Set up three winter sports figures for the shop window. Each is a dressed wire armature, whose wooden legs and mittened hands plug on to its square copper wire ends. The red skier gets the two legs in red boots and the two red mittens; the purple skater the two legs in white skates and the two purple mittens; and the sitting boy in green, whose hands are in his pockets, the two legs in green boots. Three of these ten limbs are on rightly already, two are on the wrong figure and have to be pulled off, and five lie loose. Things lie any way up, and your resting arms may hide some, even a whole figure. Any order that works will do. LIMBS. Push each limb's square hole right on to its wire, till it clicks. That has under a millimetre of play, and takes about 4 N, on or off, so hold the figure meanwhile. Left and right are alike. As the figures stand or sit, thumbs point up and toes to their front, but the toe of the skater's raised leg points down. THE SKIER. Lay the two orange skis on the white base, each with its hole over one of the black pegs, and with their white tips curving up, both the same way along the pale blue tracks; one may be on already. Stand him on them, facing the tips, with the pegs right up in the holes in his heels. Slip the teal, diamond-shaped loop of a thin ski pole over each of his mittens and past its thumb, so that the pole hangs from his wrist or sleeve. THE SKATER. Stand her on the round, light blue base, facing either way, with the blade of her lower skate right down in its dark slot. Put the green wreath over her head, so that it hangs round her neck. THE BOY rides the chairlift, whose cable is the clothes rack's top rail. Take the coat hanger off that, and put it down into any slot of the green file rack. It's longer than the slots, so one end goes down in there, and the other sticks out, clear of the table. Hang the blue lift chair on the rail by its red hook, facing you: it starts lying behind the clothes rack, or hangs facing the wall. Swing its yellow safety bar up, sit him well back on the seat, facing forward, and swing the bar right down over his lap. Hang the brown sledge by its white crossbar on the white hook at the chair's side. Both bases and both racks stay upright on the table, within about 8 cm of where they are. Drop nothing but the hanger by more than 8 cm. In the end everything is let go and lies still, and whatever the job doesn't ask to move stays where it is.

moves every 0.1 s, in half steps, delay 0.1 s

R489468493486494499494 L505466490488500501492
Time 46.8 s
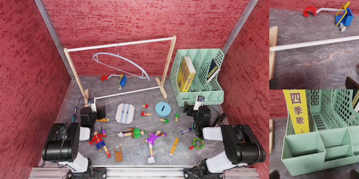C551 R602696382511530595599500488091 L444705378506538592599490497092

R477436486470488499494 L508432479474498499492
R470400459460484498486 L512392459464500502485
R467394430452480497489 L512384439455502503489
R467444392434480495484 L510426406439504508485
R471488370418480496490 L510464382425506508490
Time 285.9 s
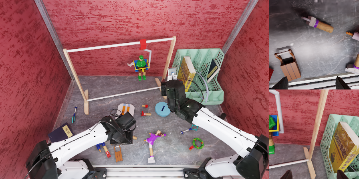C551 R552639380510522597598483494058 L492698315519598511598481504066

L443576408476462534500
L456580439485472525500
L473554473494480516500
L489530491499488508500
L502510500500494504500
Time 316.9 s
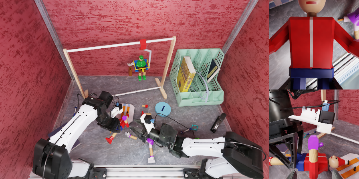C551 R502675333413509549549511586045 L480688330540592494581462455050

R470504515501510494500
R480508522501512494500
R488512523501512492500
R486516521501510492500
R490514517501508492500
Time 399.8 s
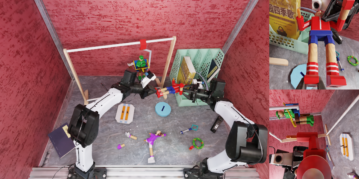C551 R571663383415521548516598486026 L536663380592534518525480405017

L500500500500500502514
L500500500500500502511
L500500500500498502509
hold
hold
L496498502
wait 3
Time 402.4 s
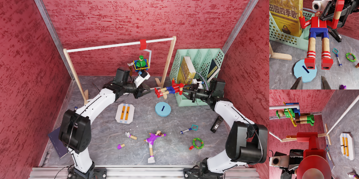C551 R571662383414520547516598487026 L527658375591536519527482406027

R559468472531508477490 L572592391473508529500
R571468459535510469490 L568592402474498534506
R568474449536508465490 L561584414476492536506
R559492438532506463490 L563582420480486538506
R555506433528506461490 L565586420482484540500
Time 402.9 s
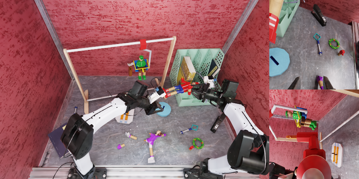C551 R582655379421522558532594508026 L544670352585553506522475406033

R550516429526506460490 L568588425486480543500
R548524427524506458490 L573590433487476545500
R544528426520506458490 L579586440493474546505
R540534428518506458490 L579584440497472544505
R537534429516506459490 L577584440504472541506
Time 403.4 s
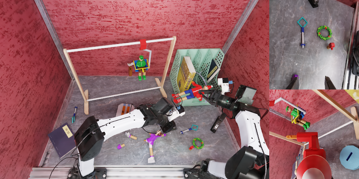C551 R593651367431526567556578527026 L561681331570571506530478407038

R533530431516506459490 L574586441506472541500
R531522435514506459490 L574592445510472537500
R528516439514506461490 L574596449513474533500
R526510442514506461490 L560606466511476529500
R524500446516508461490 L550610483509478525500
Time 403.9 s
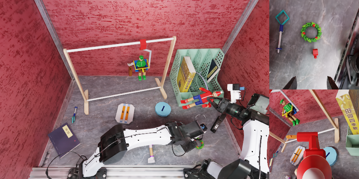C551 R601649356443531576577553536026 L581692314556582515539491408042

R519488450518508460490 L529596507506482519500
R517480451518508460490 L514582524505484515500
R517476453516508459490 L501556526503486510500
R517478455514508459490 L500536522501488506500
R511484455512508461490 L498530518501490506500
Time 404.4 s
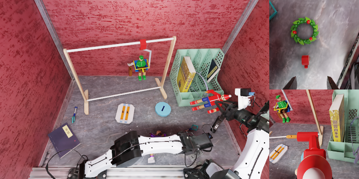C551 R606641348457531585590521538026 L587704311549585521543497410042

R507486454512508461490 L496530516499492506500
R501500466504506476490 L496532516499492506500
R500510480497504490490 L496532516499492506500
R499520492492502501490 L497532514499492506500
R502524496489502507490 L495524510499494506500
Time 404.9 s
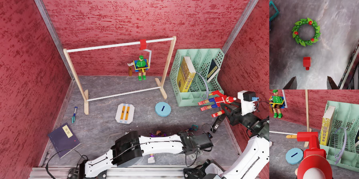C551 R607636342467529590593495536026 L587705312548585522545498411042

R502522496489504509490 L495512506
R502522496489504509490
R504520496491504509490 L502494500
R504516498493502507490 L502496500
R502512500495502506490
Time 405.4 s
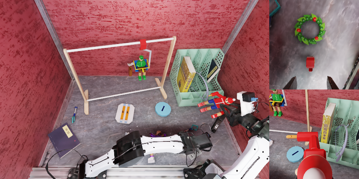C551 R607637341467532589594498535026 L586708314545586523547499412042

R500508500
R500506500
hold
hold
hold
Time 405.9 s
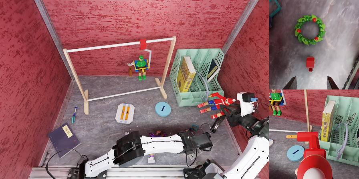C551 R608639341467533589594500535026 L587707314545586523547499412042

hold
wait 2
L507516507
L513526511
L513528513
L515528512
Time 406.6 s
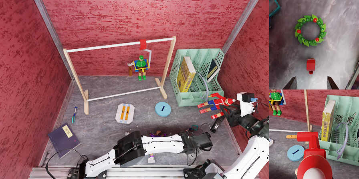C551 R608639341467533589594500535026 L587710315544586523548499412042

L519520508
L523512506503502494500
L520508504503502494500
L518508504503504494500
L517508506503504494500
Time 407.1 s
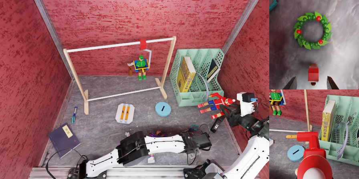C551 R608639341467533589594500535026 L588715316543587523548500413042

L519510506503502494500
L519512506
L517508506
L514502503
L512496503
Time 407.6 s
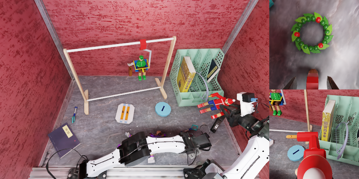C551 R608639341467533589594500535026 L590718317543587524548500413042

L512494503
L510494503
L510496503
L508498501
L504498500
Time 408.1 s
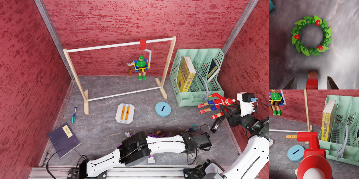C551 R608639341467533589594500535026 L591717317545586524548499412042

hold
hold
hold
hold
hold
L498502498498502502460
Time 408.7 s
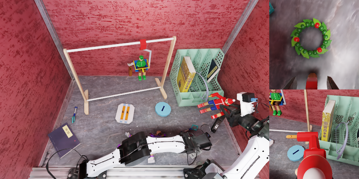C551 R608639341467533589594500535026 L591717317546585524548499412042

L498502498498502502460
L498502498498500502479
L498502498498500502488
L498502498498500502488
L498502498498500502488
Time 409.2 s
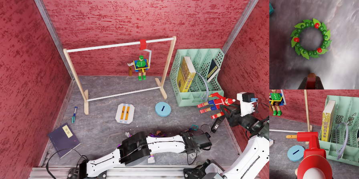C551 R608639341467532589594500535026 L592717317546586524547499412012

hold
hold
hold
hold
R483508510493488493490 L498476500
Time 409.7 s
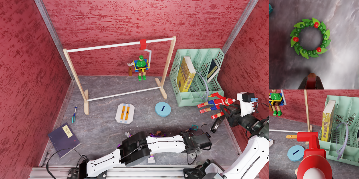C551 R608639341467532589594500535026 L591717317546586523547499412012

R466518521487476487490 L498450500
R449522523484468480490 L478430496506504505490
R452524519483470474490 L461420492513508509490
R467518511487480474490 L451434491513508511490
R467514505489482471490 L433430487521512514490
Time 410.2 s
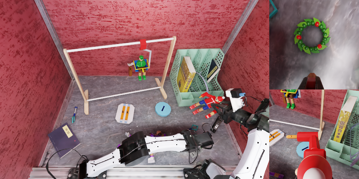C551 R599642346452540578585500552026 L589712317542588523546502411012

R464512502491480469490 L421430488527516513490
R466514502491480473490 L423440486529516513490
R464520500489478473490 L425444484531520513490
R462522500487476471490 L427448486535522514490
R466516499489480471490 L435454491531518511490
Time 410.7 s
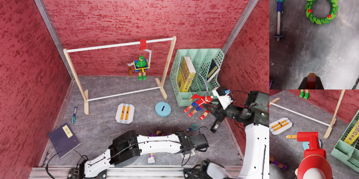C551 R589645347445550567574494567026 L574707315532590530536517408012

R464518496489478469490 L434452495533520511490
R462524494489476467490 L430452497537524512490
R470520495491480473490 L442456498531520509490
R468526495491478471490 L440456498533522509490
R463530492489474467490 L438456500537524512490
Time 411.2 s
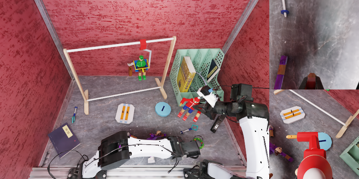C551 R579649347440561552559490580026 L560705313525589539520535408012

R449534491490466463490 L420460500540528518490
R449540491488464459490 L419458502542530520490
R455546489490466457490 L429456505542532520490
R457548490490466457490 L435458507544530521490
R459552488493466455490 L441460508544530523490
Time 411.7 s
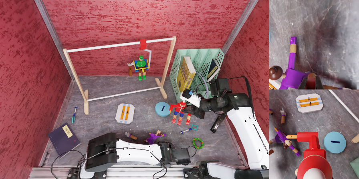C551 R565656346441575530534489593026 L545703312519584551496553415012

R459554490495466455490 L445462508544530523490
R461558488497466455490 L451460511542530524490
R463560488499466456490 L457456512542530524490
R465558488503464456490 L465454512544530527490
R463556488505462456490 L469454511544530527490
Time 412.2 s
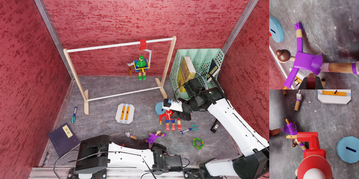C551 R551669342454588510507492599026 L535701312515575564470566431012

R479538494508472465490 L475454509543528529490
R494518499511480473490 L477452510541528530490
R509502507512490481490 L485450511541526530490
R515494510512494485490 L485452509543526535490
R513494507509496489490 L491452507542524537490
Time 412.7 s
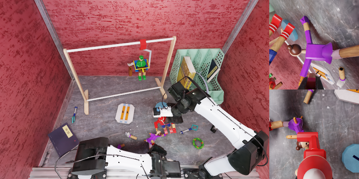C551 R545676339465594504490493599026 L534697313515564576446569453012

R513494507507496489490 L497454506542524539490
R512494505507496491490 L508456505542522541490
R512494505507496491490 L517458506542522543490
R512498503505498490490 L526460505542520543490
R510500499501498492490 L526462505540520542490
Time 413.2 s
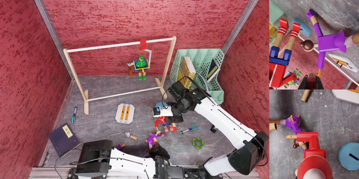C551 R546675341467594507489489599026 L536692313514551585425561476012

R506502497 L516466504533514532490
R504502496 L505470513524510523490
R502502496 L498470518519506514490
L500472520515504508490
L498474522514502503490
